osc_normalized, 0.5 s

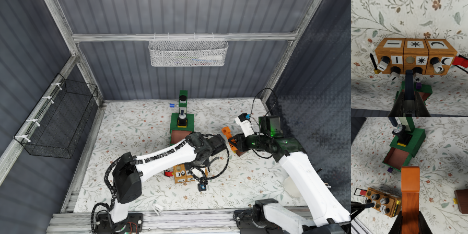R 274 -204 225, 52 50 -69, 39 -86 -33, 20. L 197 -32 150, 21 1 -98, -14 99 -2, 13. Camera -122 54 880, 63 -1 -77, -2 -100 -1

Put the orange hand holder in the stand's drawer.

[0.066, -0.117, 0.085, -0.196, -0.145, 0.007, 1.00, 0.002, -0.001, 0.004, -0.009, -0.003, 0.004, 1.00]
